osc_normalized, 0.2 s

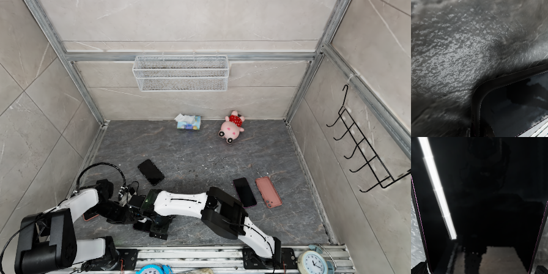R 121 105 21, -1 -2 -100, 98 -19 0, 80. L 141 249 16, -9 -50 -86, -14 -85 51, 13. Camera -117 -57 888, 64 -1 -77, -1 -100 0

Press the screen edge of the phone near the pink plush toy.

[-0.001, -0.002, 0.003, 0.000, 0.000, 0.000, -0.77, -0.003, 0.002, 0.000, 0.000, 0.000, 0.000, 0.72]
